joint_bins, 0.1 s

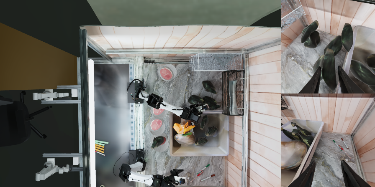R joints -17 58 51 -21 -23 -13, 339 -337 260, 88 16 -44, 17 -99 -1, 60. L joints -24 113 99 -39 -35 -36, 502 189 192, 69 33 -64, 42 -91 -1, 42. Camera 44 358 2020, -1 -3 -100, 100 -2 -1

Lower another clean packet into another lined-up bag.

128 128 128 128 128 128 161 128 128 127 130 128 128 0
